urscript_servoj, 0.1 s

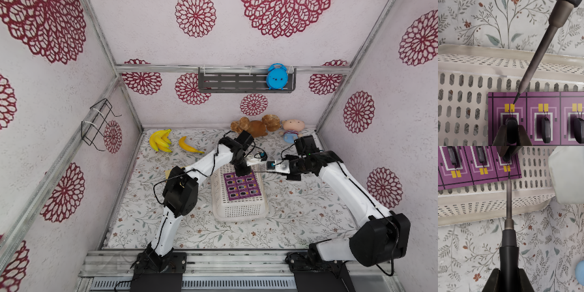R joints 11 81 71 -54 -15 -75, 320 -195 183, 38 32 -87, 92 -5 38, 15. L joints -41 124 114 -60 15 36, 346 -57 133, 8 -42 -90, -99 -16 -1, 10. Camera -126 81 886, 64 -1 -77, -1 -100 1
servoj([0.1975, 1.4215, 1.2423, -0.9511, -0.2538, -1.3174]) # right
rq_move(213) # right
servoj([-0.7177, 2.1670, 1.9834, -1.0393, 0.2683, 0.6323]) # left
rq_move(228) # left

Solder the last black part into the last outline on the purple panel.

rq_move(255) # right
servoj([-0.7167, 2.1652, 1.9768, -1.0377, 0.2657, 0.6263]) # left
rq_move(240) # left
